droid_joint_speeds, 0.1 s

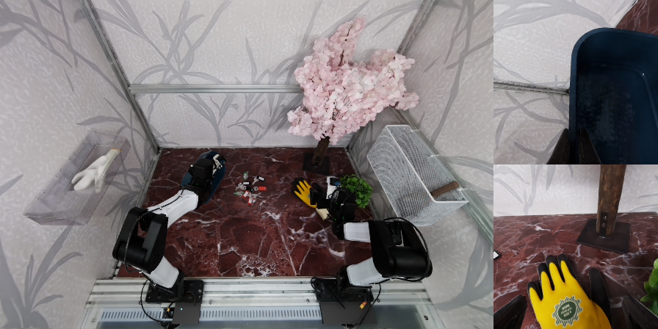R joints -2 86 19 46 -10 1, 380 -294 106, 93 12 -34, 10 -99 -8, 88. L joints -17 92 54 12 -34 52, 455 253 192, 88 29 -37, -20 -48 -85, 5. Camera -123 45 894, 64 0 -77, 0 -100 0

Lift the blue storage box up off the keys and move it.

[0.00, 0.00, 0.00, 0.00, 0.00, 0.00, 0.00, 0.42, -0.32, -0.03, -0.60, 0.46, -0.53, 1.00]
